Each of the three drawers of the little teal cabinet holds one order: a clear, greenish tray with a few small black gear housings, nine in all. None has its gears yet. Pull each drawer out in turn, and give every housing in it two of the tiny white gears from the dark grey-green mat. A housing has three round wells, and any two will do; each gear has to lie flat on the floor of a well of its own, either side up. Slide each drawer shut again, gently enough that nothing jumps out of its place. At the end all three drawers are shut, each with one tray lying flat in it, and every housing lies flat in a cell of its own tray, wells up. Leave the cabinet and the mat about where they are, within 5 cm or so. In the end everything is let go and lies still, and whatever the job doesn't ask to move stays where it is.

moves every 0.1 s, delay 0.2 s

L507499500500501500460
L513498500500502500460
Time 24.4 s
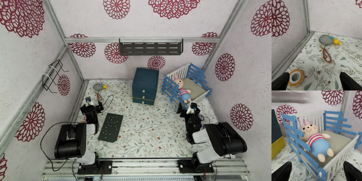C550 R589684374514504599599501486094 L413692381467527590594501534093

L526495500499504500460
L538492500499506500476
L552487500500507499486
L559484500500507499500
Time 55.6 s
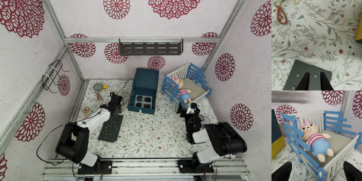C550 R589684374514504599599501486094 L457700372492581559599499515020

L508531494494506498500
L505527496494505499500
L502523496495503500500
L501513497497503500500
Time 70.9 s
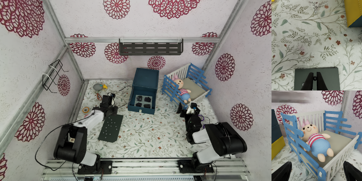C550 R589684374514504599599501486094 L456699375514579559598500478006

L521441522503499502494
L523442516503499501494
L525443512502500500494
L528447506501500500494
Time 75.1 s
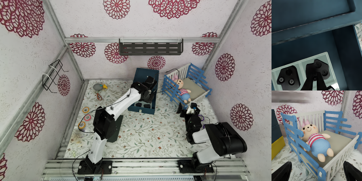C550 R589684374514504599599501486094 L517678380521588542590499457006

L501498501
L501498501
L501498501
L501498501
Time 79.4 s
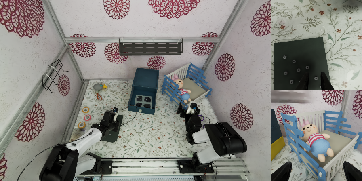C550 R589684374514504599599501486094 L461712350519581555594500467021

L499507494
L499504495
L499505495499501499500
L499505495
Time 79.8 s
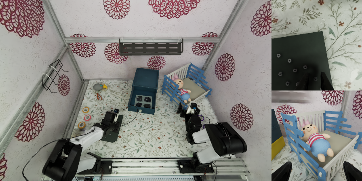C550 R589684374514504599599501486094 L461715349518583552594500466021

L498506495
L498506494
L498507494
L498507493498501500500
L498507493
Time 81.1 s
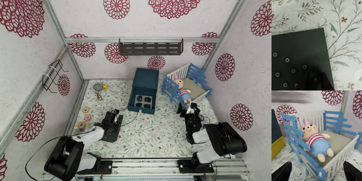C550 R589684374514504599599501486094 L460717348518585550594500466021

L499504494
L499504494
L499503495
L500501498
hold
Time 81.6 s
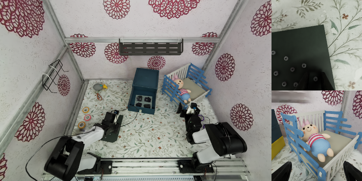C550 R589684374514504599599501486094 L460718347518586548594499466021

hold
hold
L500500500500500500479
L500500500500500500479
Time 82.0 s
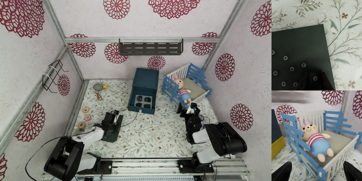C550 R589684374514504599599501486094 L460718347518586548594499466021

L500500500500500500493
L500500500500500500494
L501494503502500499494
L502488505504500498494
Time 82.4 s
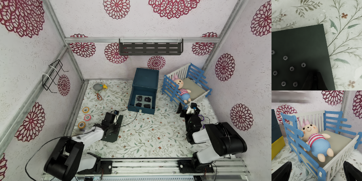C550 R589684374514504599599501486094 L460718347519585548594499465006

L503477508509500497494
L503469510512500496494
L506463516511501497494
L508462520509502500494
L513451528508504502494
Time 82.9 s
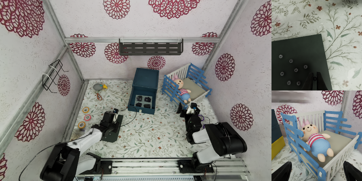C550 R589684374514504599599501486094 L461710350522579558594499465006

L517438536510506503494
L520429537510507504494
L521428533509507505494
L520431528507505505494
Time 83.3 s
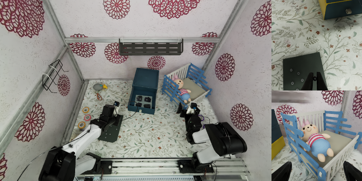C550 R589684374514504599599501486094 L465694359525573564592502462006

L518433525506503504494
L519437522504501503494
L520440519503501501494
L524443515502501500494
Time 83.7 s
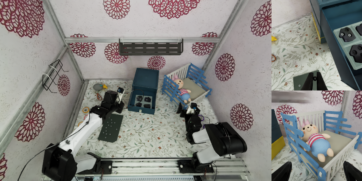C550 R589684374514504599599501486094 L473669370529565570590508457006

L526446512501502499494
L531452508500503498494
L534456506499503497494
L538469503496504498494
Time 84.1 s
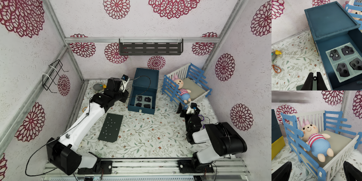C550 R589684374514504599599501486094 L481649376533560573588509453006

L541479502495505498494
L546500501491506500494
L551517500488507502494
L556540499485508504494
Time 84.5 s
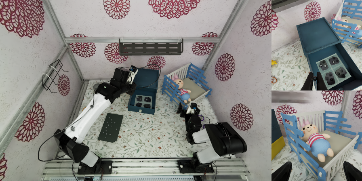C550 R589684374514504599599501486094 L495637378540559570584506447006

L558557497483509506494
L549566498482507508494
L541565500484505508494
L526555503487502507494
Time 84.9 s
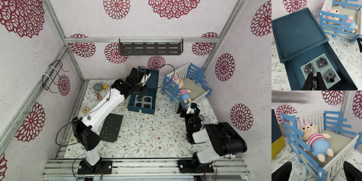C550 R589684374514504599599501486094 L512650378542571556578502438006

L517547504490500506494
L511533505493499504494
L509524505495499503494
L508513503
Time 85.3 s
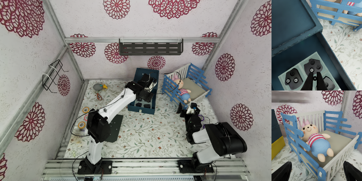C550 R589684374514504599599501486094 L519670379537582543576500435006

L507506501
L506502500
L506502500
L506502500
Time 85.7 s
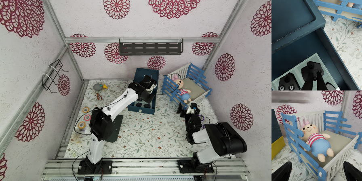C550 R589684374514504599599501486094 L520674379535584541576500435006

L507503500
L507503500
L507504500
L507505500
L507505500
L507508500498499500494
L507510501
L507511501
L507511501498499501494
L506509501
L506508501
L506506501
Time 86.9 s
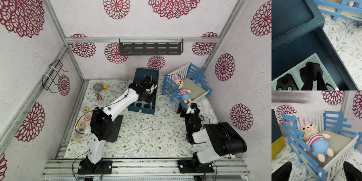C550 R589684374514504599599501486094 L520676379535585540576500435006

L506505501
L506505500
L505503501
L503500501
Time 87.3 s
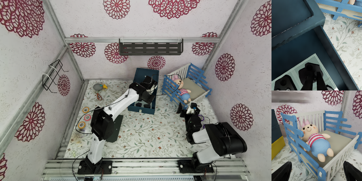C550 R589684374514504599599501486094 L521677379534586539576499435006

L501497501
L500498500
hold
hold
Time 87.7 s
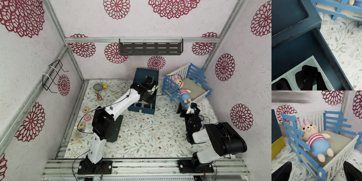C550 R589684374514504599599501486094 L522678379534585539576499435006

hold
L500500500500501500514
L500500500500501500509
L500500500500501500506
hold
L500493500501500499500
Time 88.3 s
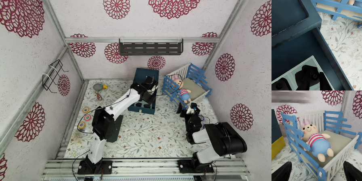C550 R589684374514504599599501486094 L522678379534586539576499435016

L499487500502500498500
L497473498505500496500
L495460496507500494500
L488440491511499491500
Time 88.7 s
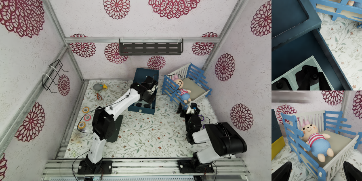C550 R589684374514504599599501486094 L522677379535585539576499435015

L482424487513499489500
L470424481514498488506
L462435479513496489506
L455458476510495492500
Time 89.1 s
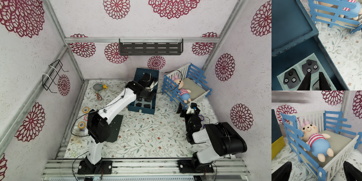C550 R589684374514504599599501486094 L520662377541579546576498435016

L452470480509493493500
L451483481508492494500
L451489481508491494500
L453497480508491494500
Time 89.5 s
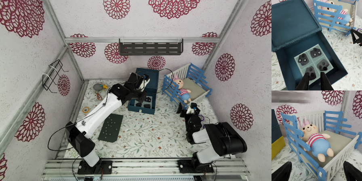C550 R589684374514504599599501486094 L507649367544572554578498438020

L455502481508491493500
L459510482508491494500
L462515484507491494500
L466526486505492495500
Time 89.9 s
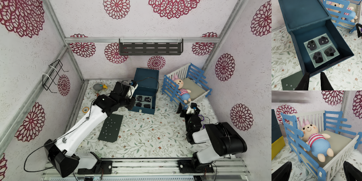C550 R589684374514504599599501486094 L491651358542568560583498444020

L468534489503491496500
L470548492500490498500
L473557496497490499500
L472564499495489502500
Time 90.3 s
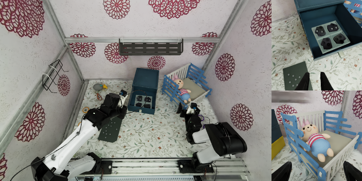C550 R589684374514504599599501486094 L479663351538568563587497451020

L472566500493489503500
L476565498492493505500
L479564497490497507500
L485560495488501508500
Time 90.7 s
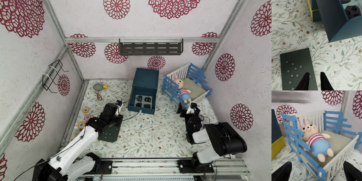C550 R589684374514504599599501486094 L470686347528577557592496460020

L489555492487504508500
L493542493489504506500
L495535493491503504500
L497525494493502503500
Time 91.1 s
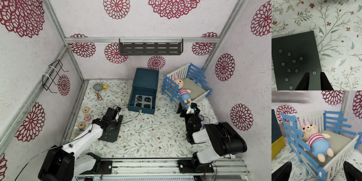C550 R589684374514504599599501486094 L464706344519588543592499462020

L497520494495501502500
L497513496497501501500
L497508497
L497507497
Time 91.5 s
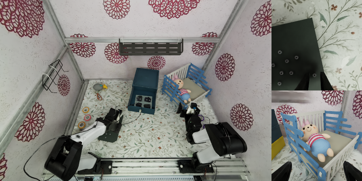C550 R589684374514504599599501486094 L463714343515593534592499461020

L497506497499500500500
L497507496
L497507496
L497507496499500501500
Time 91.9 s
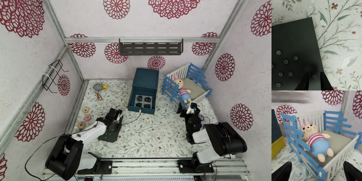C550 R589684374514504599599501486094 L463715343515593534592499460020

L496507496
L496507496
L496507496498500500500
L496509495
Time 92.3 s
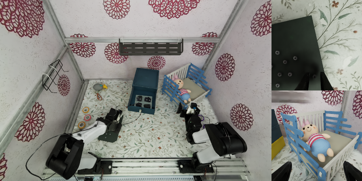C550 R589684374514504599599501486094 L463715342515593533592499460020

L495510495497500501500
L496510495497500501500
L496509495
L497507495
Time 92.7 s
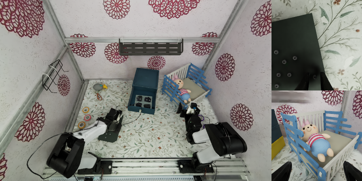C550 R589684374514504599599501486094 L463716342514594531592499461020

L497504496
L497504496
L497504496
L497504496
L497504497
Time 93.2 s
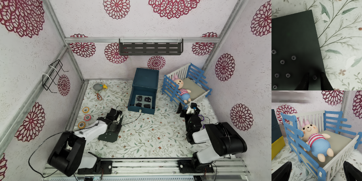C550 R589684374514504599599501486094 L462718342514594530592499461020

L499501499
hold
hold
hold
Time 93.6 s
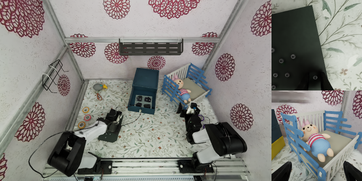C550 R589684374514504599599501486094 L462718341514595530592499461020

L500500500500500500480
L500500500500500501480
L500500499500500500493
L500500499500500500494
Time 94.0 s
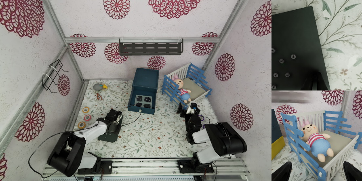C550 R589684374514504599599501486094 L462718341514594530592499461006

L501495502502500500494
L502490503503500499494
L503481507507500497494
L504473509511500495494
L505469512510500496494
L506469514509499497494
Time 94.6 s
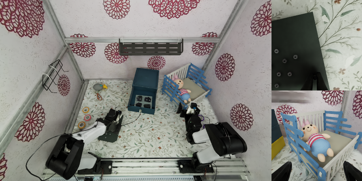C550 R589684374514504599599501486094 L462715342516593534592499461006

L507464520506498499494
L509454527506496499494
L511440533508494499494
L511437532507493499494
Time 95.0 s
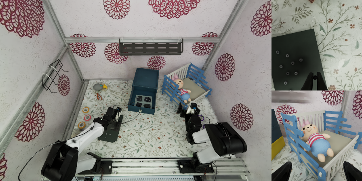C550 R589684374514504599599501486094 L464706347519588543592499461006

L511438526505493500494
L510439522503493500494
L510442518502493500494
L510444516502492500494
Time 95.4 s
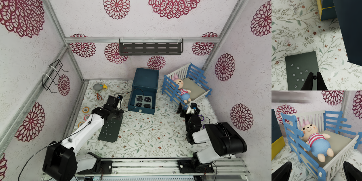C550 R589684374514504599599501486094 L469684358520582553593500464006

L510448512501492500494
L511450510500492499494
L513454508499492498494
L516458506498492497494
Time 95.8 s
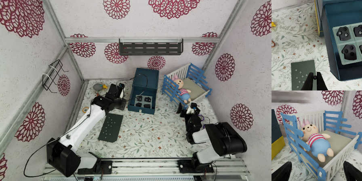C550 R589684374514504599599501486094 L474664365520578559595499469006

L520467503496493497494
L522474501495493497494
L526488500492494498494
L529499500491494499494
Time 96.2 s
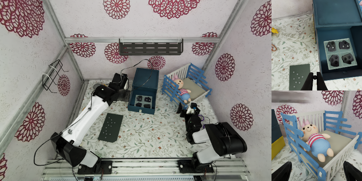C550 R589684374514504599599501486094 L481649369521577560596495472006

L535522500487494501494
L540538500484493503494
L536551501483493505494
L530556504484493507494
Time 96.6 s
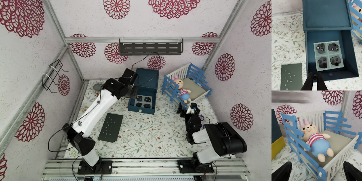C550 R589684374514504599599501486094 L493649369522582554596491475006

L516550505487494508494
L509541507491495508494
L504529505494496506494
L503521504496497505494
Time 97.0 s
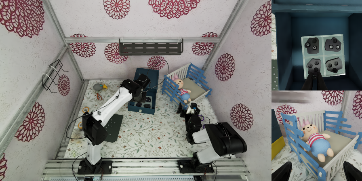C550 R589684374514504599599501486094 L503670370513592537598495480006

L502512503498498503494
L502507502499498503494
L502504502
L502503501
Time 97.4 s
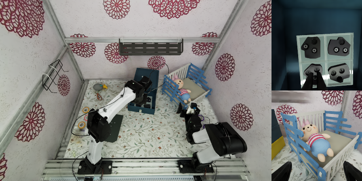C550 R589684374514504599599501486094 L503674371510594534598497481006

L502504501
L502504501
L502504501
L501505501
L502505501
L501506501499499503494
L502508502499499503494
L502511502498499504494
L501510502499499503494
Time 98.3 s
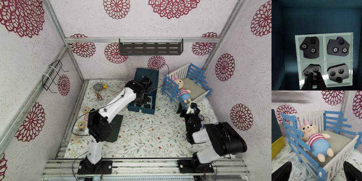C550 R589684374514504599599501486094 L504675371510594534598497481006

L501508502499499503494
L501504501
L501504501
L501504501
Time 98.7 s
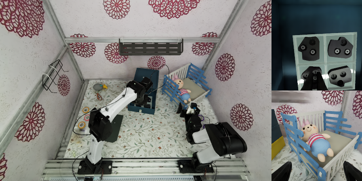C550 R589684374514504599599501486094 L504677371509594532598497481006

L501504501
L500503501
hold
hold
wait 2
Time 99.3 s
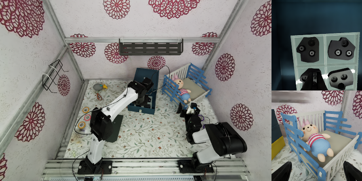C550 R589684374514504599599501486094 L504678371507595532598499481006

hold
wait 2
L501501500500500500514
L501501500500500500509
L501501499500500500506
